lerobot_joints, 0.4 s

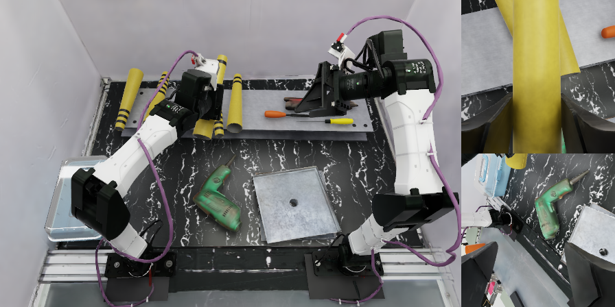R joints 3 93 118 -82 -50 7, 294 -151 371, 31 78 -55, 37 -63 -69, 72. L joints -31 93 86 -28 -13 -9, 409 99 245, 81 -22 -55, -25 -97 2, 47. Camera -174 33 940, 51 1 -86, 0 -100 -1
{"right_j1.pos": 3.4, "right_j2.pos": 93.5, "right_j3.pos": 118.3, "right_j4.pos": -81.9, "right_j5.pos": -50.3, "right_j6.pos": 6.8, "right_grip.pos": 80, "left_j1.pos": -30.8, "left_j2.pos": 93.2, "left_j3.pos": 86.2, "left_j4.pos": -28.1, "left_j5.pos": -12.5, "left_j6.pos": -8.6, "left_grip.pos": 52}

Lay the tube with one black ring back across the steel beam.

{"right_j1.pos": 3.4, "right_j2.pos": 94.2, "right_j3.pos": 118.3, "right_j4.pos": -82.1, "right_j5.pos": -50.5, "right_j6.pos": 6.8, "right_grip.pos": 80, "left_j1.pos": -20.8, "left_j2.pos": 106.2, "left_j3.pos": 104.5, "left_j4.pos": -47.2, "left_j5.pos": -7.7, "left_j6.pos": -9.2, "left_grip.pos": 1}
